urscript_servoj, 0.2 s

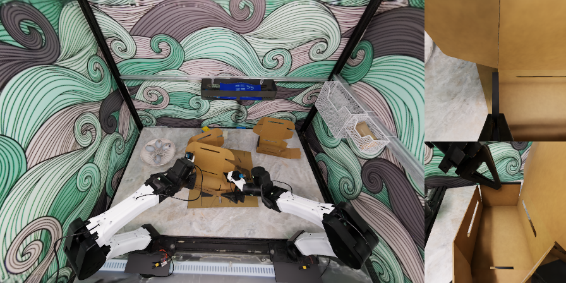R joints 37 77 32 15 -35 -17, 227 -9 135, 22 88 -41, 97 -25 -1, 72. L joints -37 62 48 -37 -15 -18, 265 158 169, 65 -16 -74, -25 -97 0, 6. Camera -139 30 882, 65 4 -76, 5 -100 -1
servoj([0.6526, 1.3524, 0.5526, 0.2665, -0.6090, -0.3053]) # right
rq_move(57) # right
servoj([-0.6454, 1.0880, 0.8418, -0.6386, -0.2640, -0.3063]) # left
rq_move(240) # left

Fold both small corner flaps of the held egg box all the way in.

servoj([0.6722, 1.3723, 0.5950, 0.2924, -0.5816, -0.2716]) # right
rq_move(83) # right
rq_move(254) # left
